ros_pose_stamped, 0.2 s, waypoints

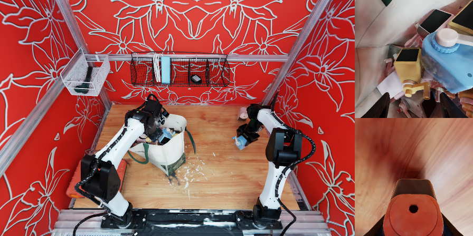R 392 -318 71, -5 12 -99, -86 -50 -1, 57. L 360 195 194, 40 2 -92, -62 -73 -29, 67. Camera -135 67 880, 65 0 -76, 0 -100 0
right_pose: {position: {x: 0.3925, y: -0.3184, z: 0.0710}, orientation: {x: -0.865, y: 0.497, z: 0.053, w: 0.039}}
right_gripper: {position: 0.0571}
left_pose: {position: {x: 0.3596, y: 0.1946, z: 0.1936}, orientation: {x: -0.911, y: 0.357, z: -0.187, w: 0.085}}
left_gripper: {position: 0.0666}

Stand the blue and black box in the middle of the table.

right_pose: {position: {x: 0.3840, y: -0.3155, z: 0.0569}, orientation: {x: -0.864, y: 0.495, z: 0.080, w: 0.040}}
right_gripper: {position: 0.0778}
left_pose: {position: {x: 0.3589, y: 0.1980, z: 0.1953}, orientation: {x: -0.911, y: 0.356, z: -0.188, w: 0.092}}
left_gripper: {position: 0.0661}
